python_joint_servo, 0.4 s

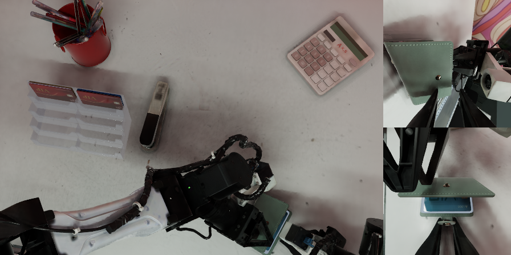R joints 0 62 9 -17 -42 -61, 159 -189 18, 25 68 -69, 93 -36 -1, 21. L joints -56 111 60 1 43 -51, 154 -124 71, -30 -77 -57, -19 -53 82, 34. Camera 158 -5 817, 23 6 -97, 18 -98 -1
right.servo_j([0.001, 1.077, 0.157, -0.300, -0.737, -1.068])
right.gripper.move(0.021)
left.servo_j([-0.980, 1.937, 1.040, 0.012, 0.747, -0.886])
left.gripper.move(0.034)

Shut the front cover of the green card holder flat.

right.gripper.move(0.000)
left.servo_j([-0.997, 2.012, 1.058, 0.104, 0.730, -0.926])
left.gripper.move(0.035)
